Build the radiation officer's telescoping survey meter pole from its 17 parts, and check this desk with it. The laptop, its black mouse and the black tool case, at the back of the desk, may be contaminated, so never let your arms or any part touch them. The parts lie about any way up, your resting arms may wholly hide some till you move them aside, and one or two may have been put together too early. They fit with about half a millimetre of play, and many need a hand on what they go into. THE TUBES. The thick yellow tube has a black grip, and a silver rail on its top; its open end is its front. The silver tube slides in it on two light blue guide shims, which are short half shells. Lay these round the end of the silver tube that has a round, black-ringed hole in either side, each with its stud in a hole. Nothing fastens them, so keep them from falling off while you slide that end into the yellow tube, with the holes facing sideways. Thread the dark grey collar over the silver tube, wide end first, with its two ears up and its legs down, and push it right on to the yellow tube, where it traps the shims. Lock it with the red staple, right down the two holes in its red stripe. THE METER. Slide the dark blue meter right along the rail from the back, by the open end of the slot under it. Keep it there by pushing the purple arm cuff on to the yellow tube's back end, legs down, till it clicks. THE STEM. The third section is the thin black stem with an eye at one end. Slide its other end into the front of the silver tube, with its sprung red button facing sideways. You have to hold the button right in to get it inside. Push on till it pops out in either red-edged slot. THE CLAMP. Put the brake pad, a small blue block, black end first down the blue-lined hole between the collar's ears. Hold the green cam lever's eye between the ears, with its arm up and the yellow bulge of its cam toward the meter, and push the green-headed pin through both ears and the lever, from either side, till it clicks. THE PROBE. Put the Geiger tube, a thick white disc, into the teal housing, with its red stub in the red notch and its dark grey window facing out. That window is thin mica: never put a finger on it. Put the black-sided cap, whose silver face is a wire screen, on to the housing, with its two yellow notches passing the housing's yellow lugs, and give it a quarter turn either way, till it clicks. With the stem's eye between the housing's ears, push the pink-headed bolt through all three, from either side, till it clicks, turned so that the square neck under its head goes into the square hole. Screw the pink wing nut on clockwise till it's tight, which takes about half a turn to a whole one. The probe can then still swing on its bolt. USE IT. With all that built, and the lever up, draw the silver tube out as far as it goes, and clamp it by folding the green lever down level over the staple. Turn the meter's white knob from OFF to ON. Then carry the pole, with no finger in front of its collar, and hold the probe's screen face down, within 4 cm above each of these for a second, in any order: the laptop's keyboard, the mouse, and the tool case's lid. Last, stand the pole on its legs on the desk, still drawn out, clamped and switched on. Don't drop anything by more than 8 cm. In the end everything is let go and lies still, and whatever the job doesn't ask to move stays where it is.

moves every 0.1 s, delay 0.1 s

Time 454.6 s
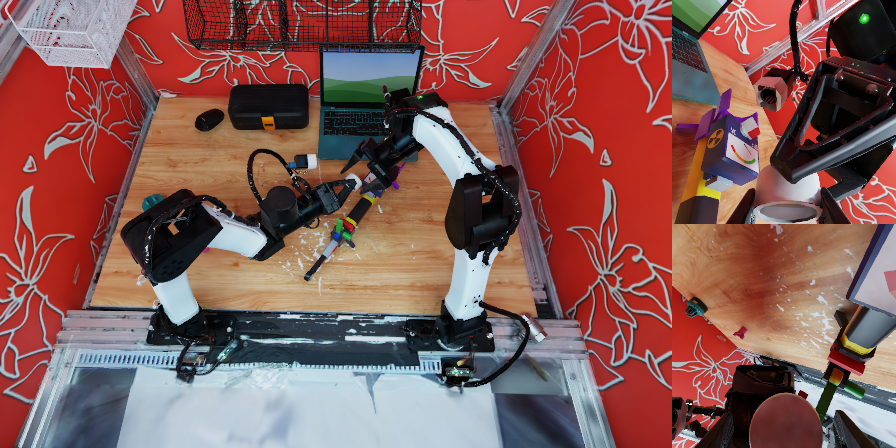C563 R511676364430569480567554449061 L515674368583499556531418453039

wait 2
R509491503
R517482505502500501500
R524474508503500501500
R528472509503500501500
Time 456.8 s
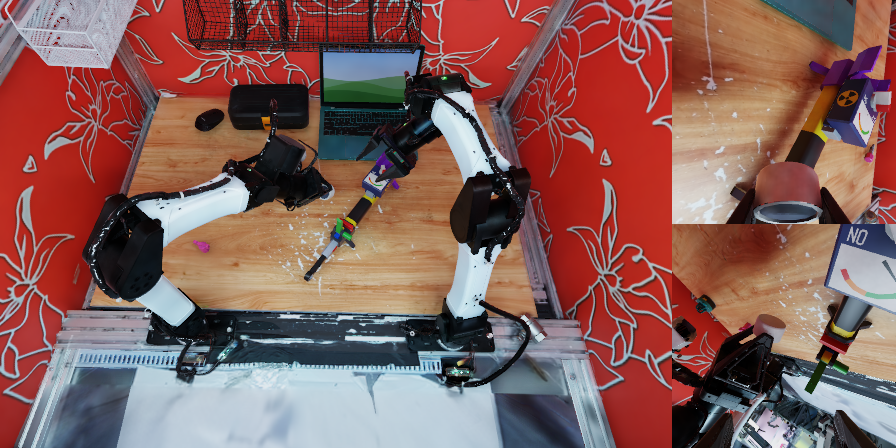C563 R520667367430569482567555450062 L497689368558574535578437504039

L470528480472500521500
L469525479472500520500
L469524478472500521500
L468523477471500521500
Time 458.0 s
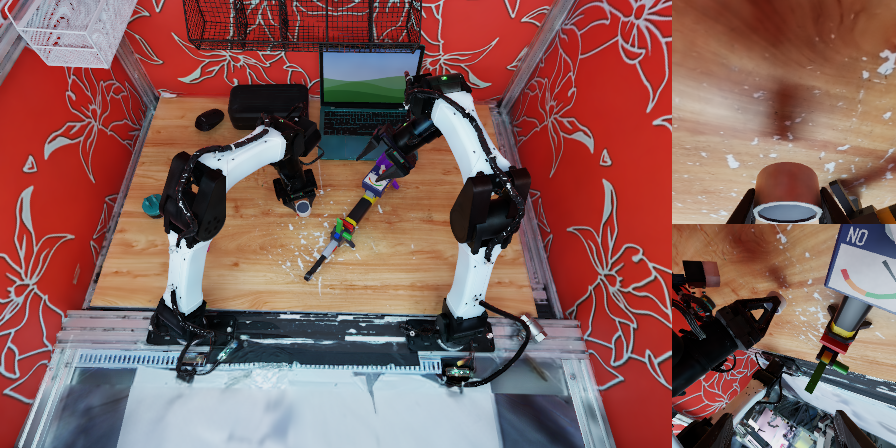C563 R520667367430569482567555450062 L481707365515598484596489525039

L483510483491498507500
L483513483491498507500
L484515483490498507500
L485516485491498507500
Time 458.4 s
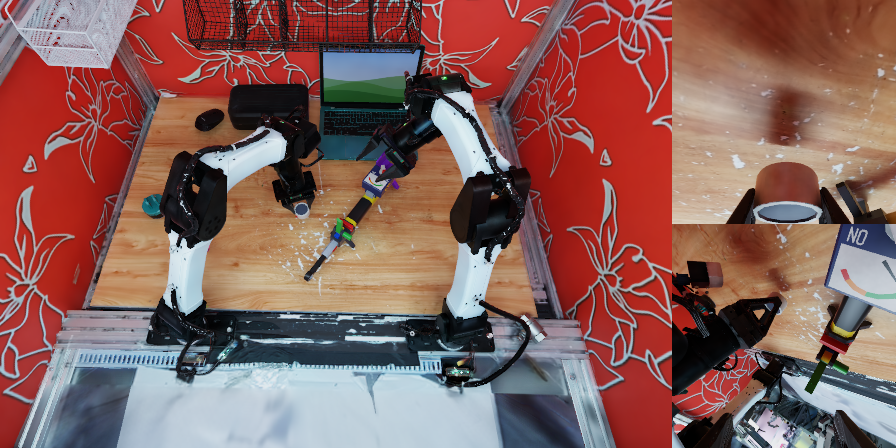C563 R520667367430569482567555450062 L481709364514598483596491525039

L485513486492498507500
L485509486492498506500
L486507486492498506500
L486506486492498506500
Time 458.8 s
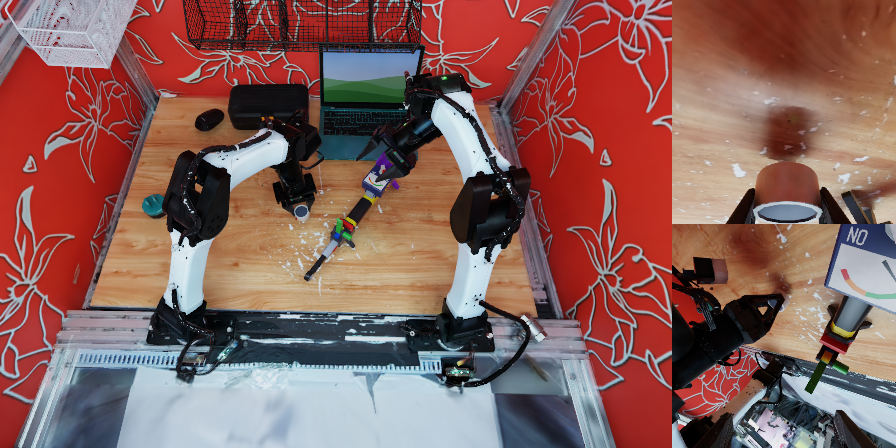C563 R520667367430569482567555450062 L480711364513598482596492525039

L486506485492498506500
L486505486493498506500
L487504486493498505500
L489503487494498504500
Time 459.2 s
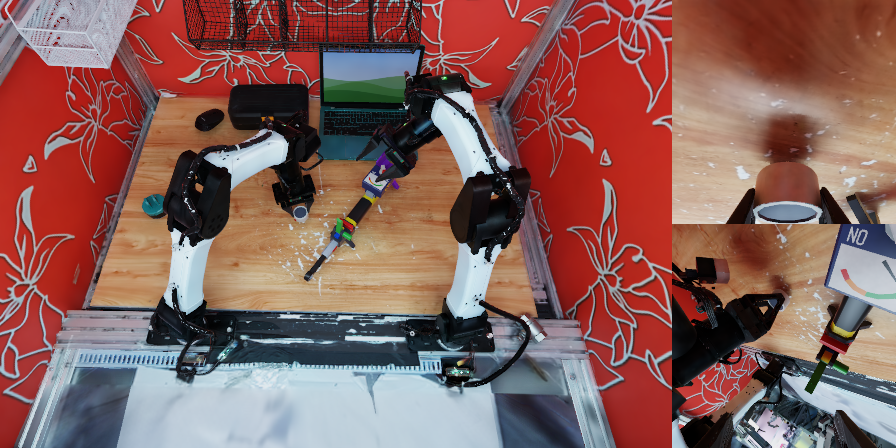C563 R520667367430569482567555450062 L479712363511597480596494526039

L493501491495499503500
L497500495497499502500
L499499498
hold
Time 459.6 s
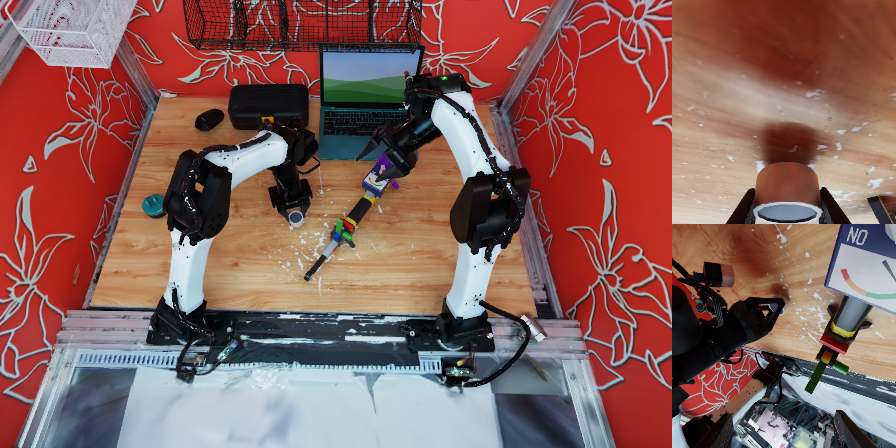C563 R520667367430569482567555450062 L476713360508597475596499527039

L502498502
L502498502
L502498502
L502498502
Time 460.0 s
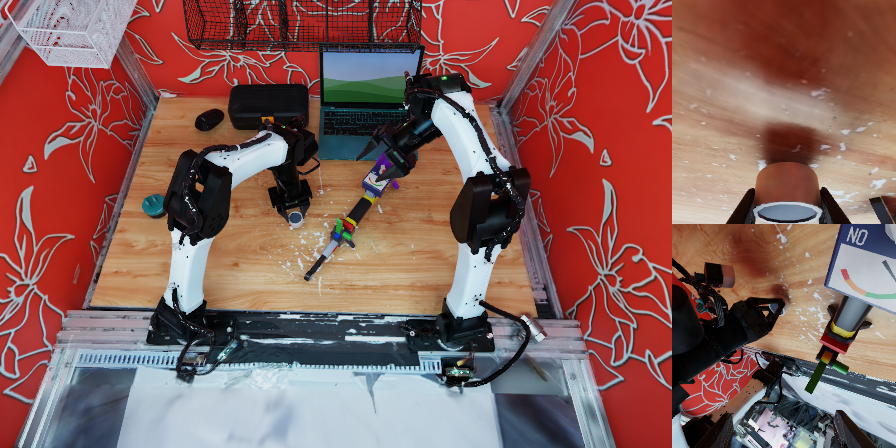C563 R520667367430569482567555450062 L476713360507597475596500527039

L502498502
L502498502
L501499502
L501499501
hold
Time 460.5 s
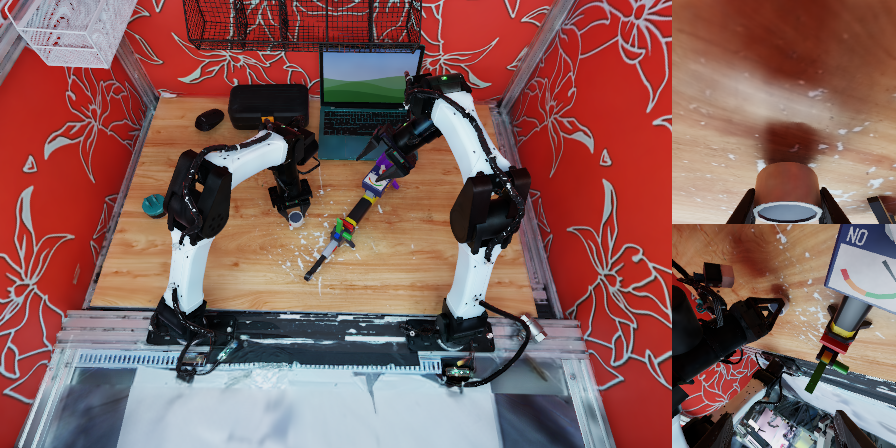C563 R520667367430569482567555450062 L476712360508597475596499527039

hold
L501502502
L501505503
L501505503
L501508504501501499500
L501511505
L501510504
L500509503
L500507502
L499507501
